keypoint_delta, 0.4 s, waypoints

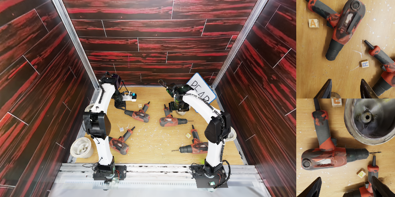R 202 733 482, 13 98 15, 99 -13 0, 78. L -174 711 508, 23 97 2, 16 -1 -99, 42. Camera 897, -1 78 63, 100 1 0

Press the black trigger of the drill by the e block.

R478514506502502497510495495 L452487496481507516482502501
